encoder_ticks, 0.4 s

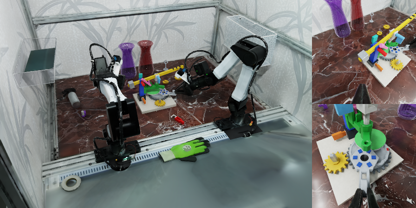R joints 23 83 23 25 -30 -19, 279 -94 69, 44 74 -51, 85 -52 -1, 8. L joints 3 41 38 -31 35 22, 248 219 217, 70 -54 -47, -61 -79 0, 0. Camera -805 397 861, 76 -26 -60, -32 -95 0
2315,2996,2308,2333,1702,1828,8,2085,2511,2476,1690,2445,2294,0

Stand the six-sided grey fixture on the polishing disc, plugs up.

2321,2993,2328,2328,1707,1835,0,2085,2511,2476,1690,2445,2294,0
